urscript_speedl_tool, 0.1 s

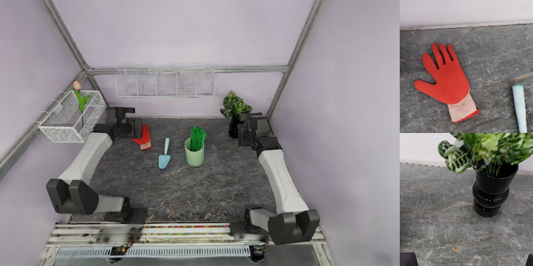R 207 642 489, -8 62 78, 99 -1 12, 32. L -351 670 546, 3 70 71, 100 1 -5, 74. Camera 875, 0 77 64, 100 1 0

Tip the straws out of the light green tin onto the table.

speedl(in_tool([-0.001, -0.113, 0.010, 0.32, 0.09, -0.25]), a=5) # right
rq_move(144) # right
speedl(in_tool([0.000, 0.000, 0.000, 0.00, 0.00, 0.00]), a=5) # left
rq_move(1) # left
